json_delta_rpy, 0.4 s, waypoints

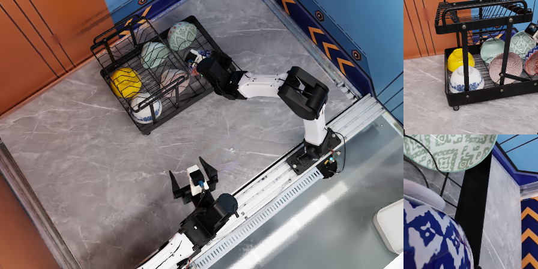R 470 -221 103, 77 -41 -50, 14 -65 75, 7. L 176 106 233, 97 -17 -15, -18 -98 -7, 93. Camera -53 215 1426, 23 -17 -96, -60 -80 0

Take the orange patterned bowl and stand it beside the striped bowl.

{"right": {"position": {"x": -10.6, "y": -6.5, "z": -6.7}, "rotation": {"roll": -1.3, "pitch": 3.5, "yaw": -0.6}, "grip": 0.00}, "left": {"position": {"x": 0.0, "y": 0.0, "z": 0.1}, "rotation": {"roll": 0.0, "pitch": -0.1, "yaw": 0.1}}}
